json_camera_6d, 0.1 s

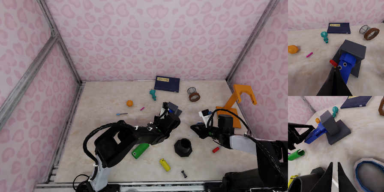R 284 179 890, -65 -7 76, 76 -11 64, 12. L 113 111 911, 10 -38 92, 99 10 -6, 4. Camera 871, 0 -63 -78
{"right": {"position": [0.284, 0.179, 0.890], "rotation": [-0.036, -0.991, -0.127, 0.758, -0.110, 0.643], "gripper": 0.012}, "left": {"position": [0.113, 0.111, 0.911], "rotation": [0.070, -0.921, -0.383, 0.993, 0.101, -0.062], "gripper": 0.004}}

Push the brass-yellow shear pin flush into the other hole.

{"right": {"position": [0.284, 0.180, 0.890], "rotation": [-0.036, -0.991, -0.127, 0.758, -0.109, 0.643], "gripper": 0.012}, "left": {"position": [0.130, 0.088, 0.896], "rotation": [0.014, -0.892, -0.451, 0.992, 0.068, -0.104], "gripper": 0.000}}
